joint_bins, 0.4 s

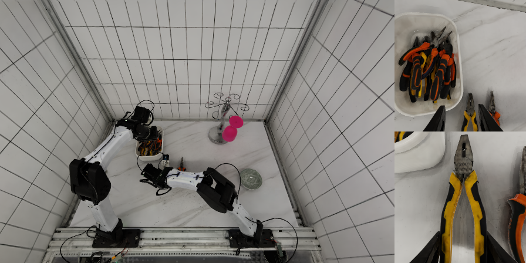R joints 63 129 95 -33 26 61, 292 122 40, 55 13 -82, 0 -99 -16, 53. L joints -15 106 98 -52 2 -20, 447 179 188, 46 -16 -87, 2 -98 19, 38. Camera -116 -55 899, 65 0 -76, 0 -100 0

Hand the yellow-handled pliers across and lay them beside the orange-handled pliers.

128 130 126 132 128 128 32 131 136 132 126 118 131 104
